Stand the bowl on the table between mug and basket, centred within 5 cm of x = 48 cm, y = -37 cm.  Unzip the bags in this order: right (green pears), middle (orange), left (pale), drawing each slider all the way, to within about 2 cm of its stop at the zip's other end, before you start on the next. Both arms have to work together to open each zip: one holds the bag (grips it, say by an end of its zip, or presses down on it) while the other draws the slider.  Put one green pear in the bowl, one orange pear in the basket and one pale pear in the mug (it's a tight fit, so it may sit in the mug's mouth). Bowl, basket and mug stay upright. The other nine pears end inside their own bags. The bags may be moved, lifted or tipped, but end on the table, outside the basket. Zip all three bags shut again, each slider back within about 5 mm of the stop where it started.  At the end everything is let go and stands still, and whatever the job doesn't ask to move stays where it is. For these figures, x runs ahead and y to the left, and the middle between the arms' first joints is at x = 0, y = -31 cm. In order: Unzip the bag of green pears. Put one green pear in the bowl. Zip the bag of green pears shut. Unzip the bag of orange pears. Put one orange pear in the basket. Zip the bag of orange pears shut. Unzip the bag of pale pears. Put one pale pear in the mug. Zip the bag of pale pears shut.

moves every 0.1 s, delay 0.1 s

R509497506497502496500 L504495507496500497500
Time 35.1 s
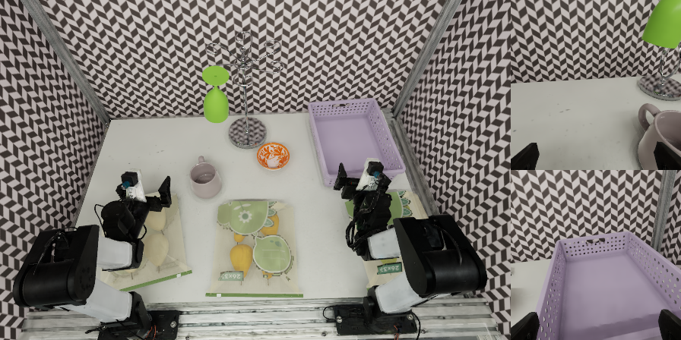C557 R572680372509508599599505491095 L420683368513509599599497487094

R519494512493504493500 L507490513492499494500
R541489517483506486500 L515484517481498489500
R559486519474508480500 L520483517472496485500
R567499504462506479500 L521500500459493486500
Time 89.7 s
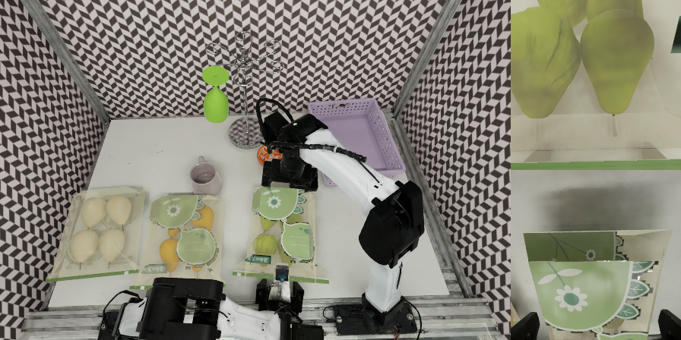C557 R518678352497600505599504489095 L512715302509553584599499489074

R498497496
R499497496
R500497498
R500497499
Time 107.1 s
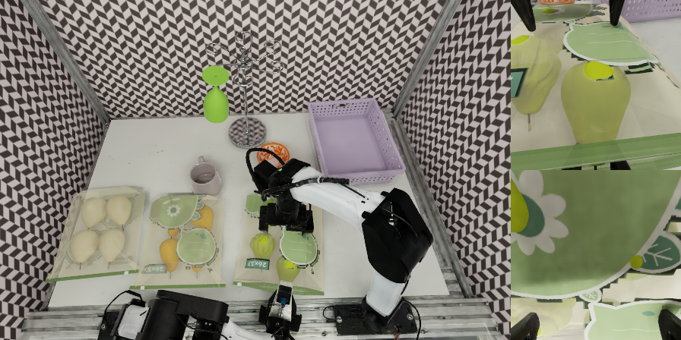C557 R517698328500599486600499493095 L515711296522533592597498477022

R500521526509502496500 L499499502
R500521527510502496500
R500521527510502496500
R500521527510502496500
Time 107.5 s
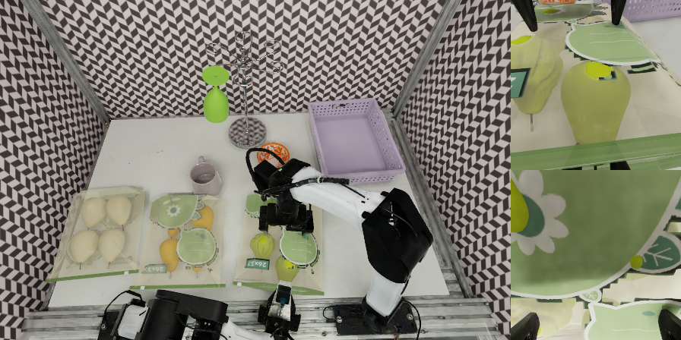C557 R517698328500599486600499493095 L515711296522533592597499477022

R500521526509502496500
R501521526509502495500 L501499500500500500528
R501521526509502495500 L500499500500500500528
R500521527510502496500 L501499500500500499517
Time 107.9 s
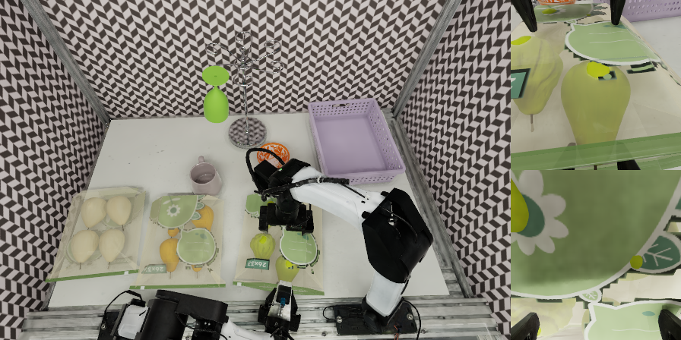C557 R517698328500599486600499493095 L515711296522533592597500477041

R500521527510502496500
R500521527510502496500
R500521527509502496500
R500521526509502496500
R500521526509502496500
R500521527510502496500 L500499503500500500516
R500521527510502496500 L501498506501500500516
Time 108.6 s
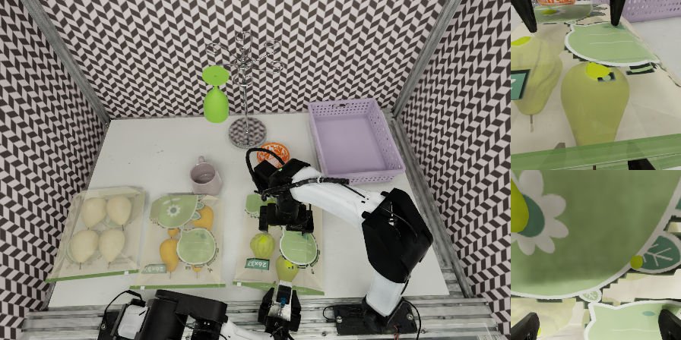C557 R517698328500599486600499493095 L515710296522533592597499477053

R500521527510502496500 L502496509501500500522
R501521526509502496500 L503495511501499500515
R501521526509502495500 L505495516503499499510
R500521526509502496500 L506494519504499499500
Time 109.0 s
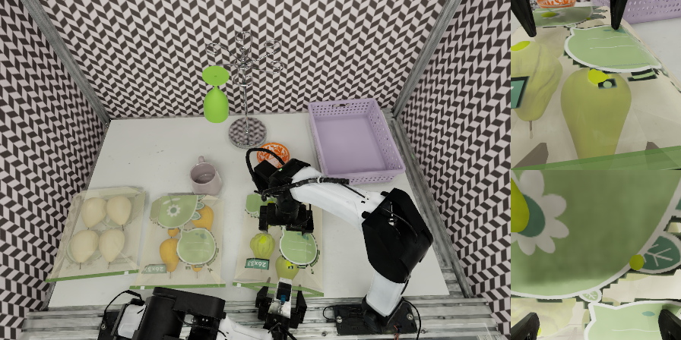C557 R516698328500599487600499493095 L515710298522533592597500477080

R500521527510502496500 L506494523506499498500
R501521526509502495500 L507492525508499498500
R502521525509502495500 L508490525509499497500
R503521523508501495500 L509488525509499497500
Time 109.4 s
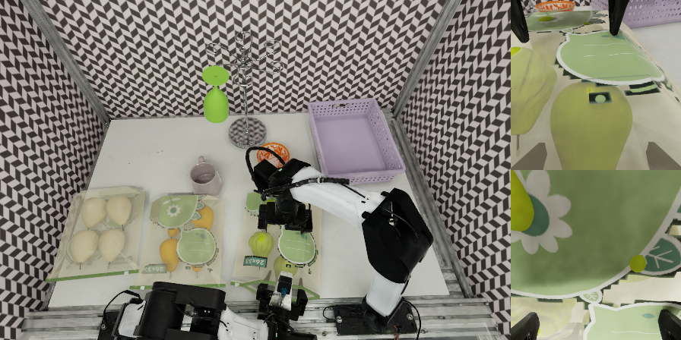C557 R516698329499599489600500492095 L516711303523530593597500476081

R503521520506501495500 L507488520507498498500
R503521517504501495500 L506489516505498498500
R503521514503501495500 L505490512504498498500
R503522512502501495500 L503492510503497498500
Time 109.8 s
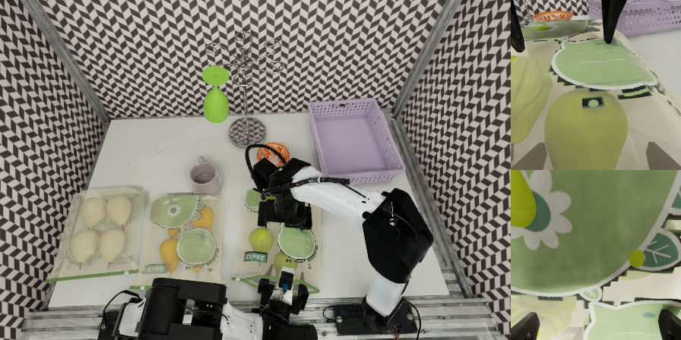C557 R516698332500600493600500492095 L517709306525526593597501474081

R503522512502501495500 L502492510503497498500
R503522512502501495500 L502493510503496498500
R503522511502501495500 L502493509502496497500
R503522511501501495500 L502494508502496497500
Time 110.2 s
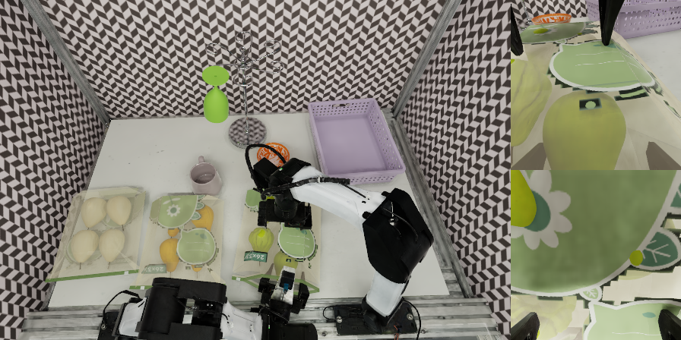C557 R516698332500600494600500492095 L517709306525525593596502474081

R503522511501501496500 L501494508502496497500
R503522510501501495500 L501494507502497497500
R504522509501501495500 L501495505502497497500
R504522508500501495500 L501496503502498497500
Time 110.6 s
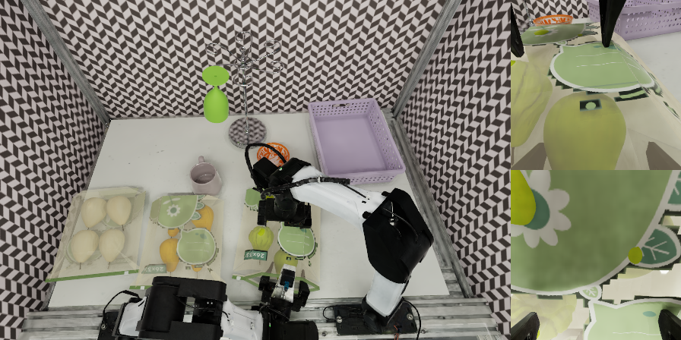C557 R516698333500600496600500492095 L518709307524525594597502475081

R504522507500501495500 L501496503502498497500
R504522507499501495500 L501496502501498497500
R504522507499501495500 L501496502501498497500
R504522506499501495500 L501497501501498497500
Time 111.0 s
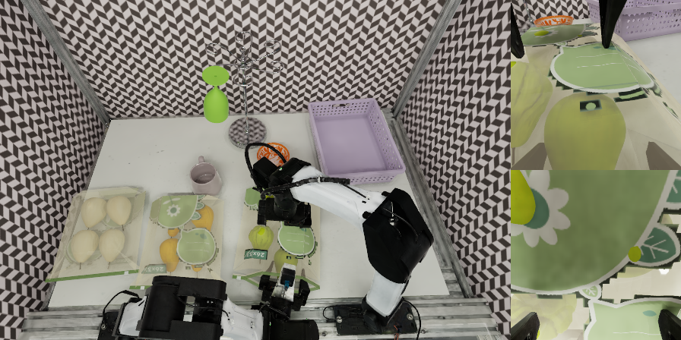C557 R516698333500600497600500492095 L518708308524525594597502475081

R504522505499501495500
R504522504498501495500
R504522504498501496500
R504522504498501495500 L499502499
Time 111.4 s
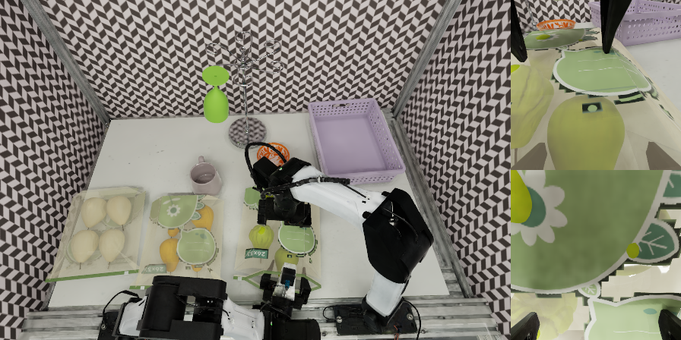C557 R516698334500600497600500492095 L518707308522523595597501477081

R504522504498501495500 L499502499
R504522504498501495500 L500502499
R504522504498501495500 L500503499
R504522504498501495500 L500503499
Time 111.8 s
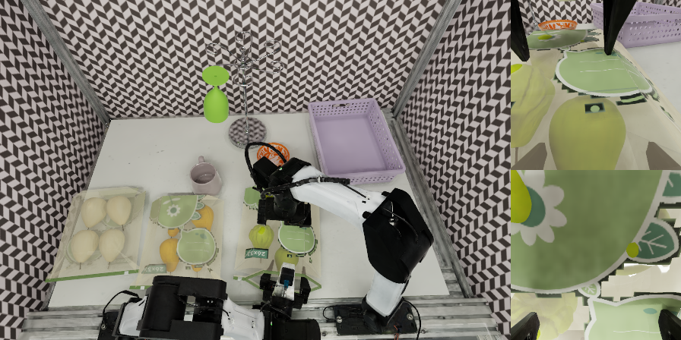C557 R515698334500600497600500492095 L518707308522522595597499478081

R504522503498501495500 L500503499
R504522503498501495500 L500503499
R504522503498501495500 L497503502500502502495
R504522503498501495500 L494503504500502502495
R504522504498501495500 L494504508500502502494
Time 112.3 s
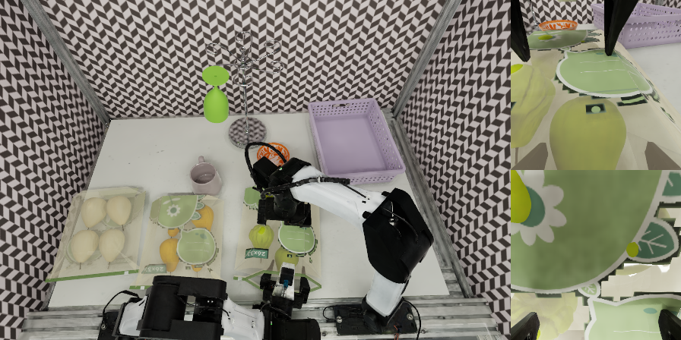C557 R515698334500600497600500492095 L518707309522522595598498478078

R504522503498501495500 L495505509499502503500
R505522503498500495500 L497505507499502503500
R505522502497500495500 L498504505499502504500
R505522501497500495500 L499505503498502504495
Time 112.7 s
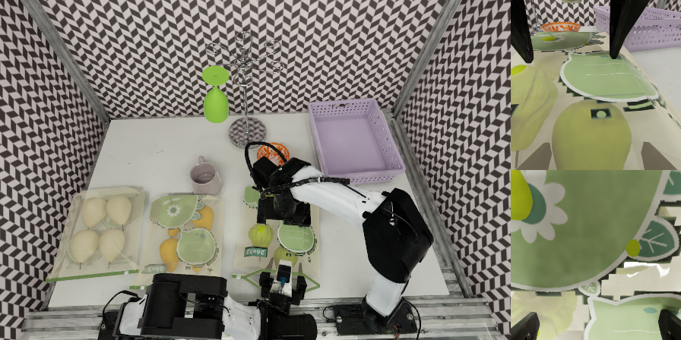C557 R515698334499600498600500491095 L517707311522521595598497479073

R506522501497500495500 L499505503498502504495
R506522501497500495500 L499505502498503504490
R505522501497500495500 L500505500498503504490
R506522501497500495500 L500505499498503503490
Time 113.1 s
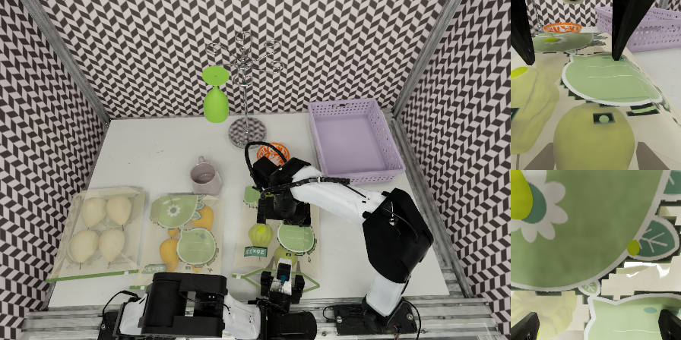C557 R515698334499600498600501491095 L516707312521520596598497479063

R506522501497500495500 L501504497498503503490
R506522501497500495500 L501504497498503503490
R505522501497500495500 L502504497498503503490
R506522501497500495500 L502503497498503503490
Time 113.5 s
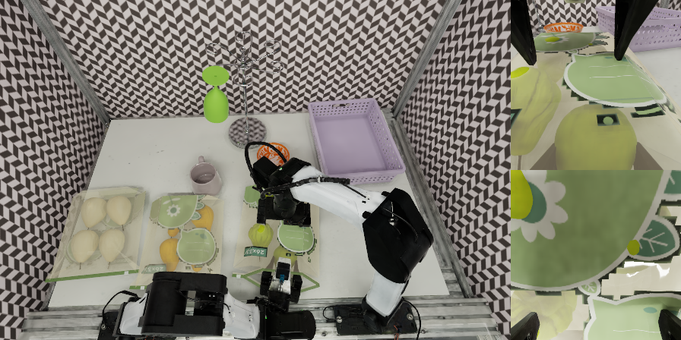C557 R515698334499600498600501491095 L516707312520521596598498479058

R506522501497501495500 L502503497498503502495
R506522501497501495500 L502503497498503502495
R505522501497501495500 L502503497498503502495
R506522501497500495500 L501503498499502502505
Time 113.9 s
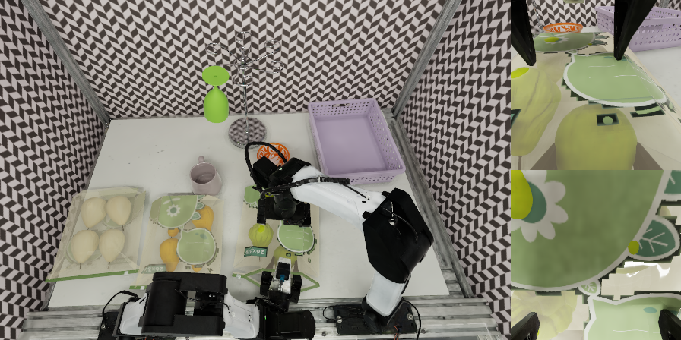C557 R515698334499600498600500491095 L516707312521521596598498479058

R506522501497500495500 L501503498
R505522501497500495500 L501502498
R505522501497501495500 L501502498
R506522501497501495500 L501502498
R506522501497500495500 L501502498
R505522501497500495500 L501502498
R505522501497500495500 L501502498
R505522501497501495500 L501502498
R506522501497501495500 L501502498
R505522501497500495500 L501502499
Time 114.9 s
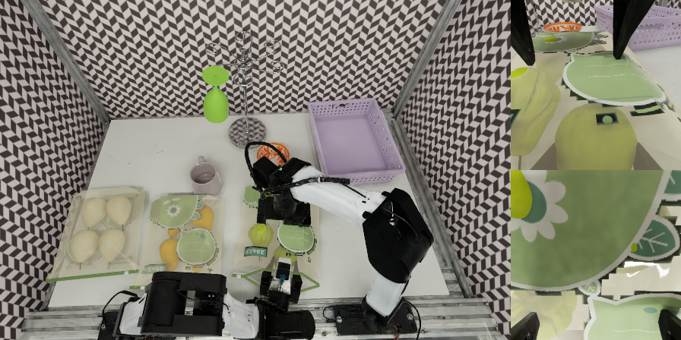C557 R515698334499600498600500491095 L516707312521521595598499478058

R506522501497500495500 L501502499
R506522501497500495500
R506522501497501495500 L501502499
R505522501497501495500
R507524498496501494500 L499501492499499500500
R509526495495500494500 L498501484499498500500
R511528491495500493500 L495502476499497500500
R512530489494500492500 L493502468500496500500
R511530491494501492500 L489502465501498499500
